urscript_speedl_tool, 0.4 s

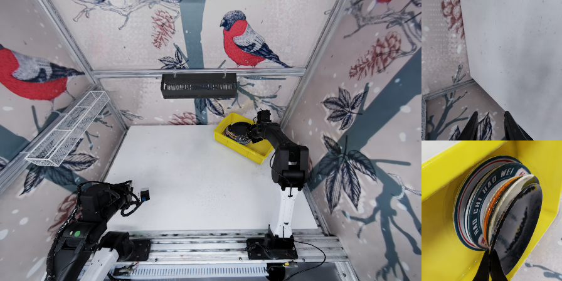R 226 686 615, -22 80 56, -32 -60 73, 4. L -355 620 267, -1 57 82, 0 82 -57, 30. Camera 795, -1 77 64, 100 1 0

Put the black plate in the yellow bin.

speedl(in_tool([0.001, -0.016, 0.021, 0.01, 0.00, 0.00]), a=5) # right
rq_move(255) # right
speedl(in_tool([0.000, 0.000, 0.000, 0.00, 0.00, 0.00]), a=5) # left
rq_move(170) # left
